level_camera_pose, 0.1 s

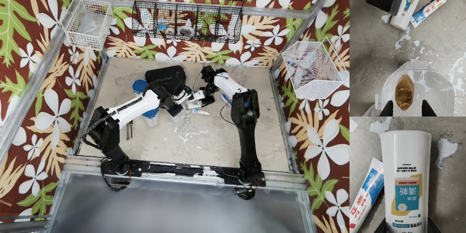R 177 918 576, -20 98 -5, -22 1 97, 41. L 19 797 464, 28 92 27, 61 5 -79, 31. Camera 944, 1 88 47, 100 -2 0
R544729394480598495478501597041 L505699366528592527561505421031

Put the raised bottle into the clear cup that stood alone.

R541716394468595503485492598036 L505689365532593520561496421031
